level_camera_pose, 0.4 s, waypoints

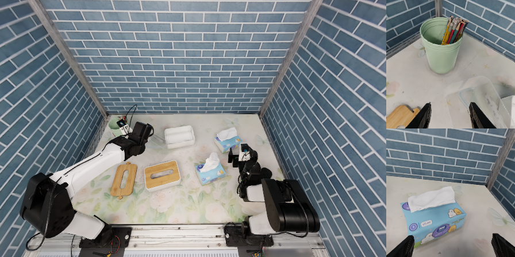R 257 683 424, 5 17 98, 99 -15 -2, 92. L -302 617 450, -46 58 68, 78 -11 62, 49. Camera 797, 1 77 64, 100 -1 0
R564671356505517598599485498092 L424654362454558568578489562049

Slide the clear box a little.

L427657361449568553567493574041
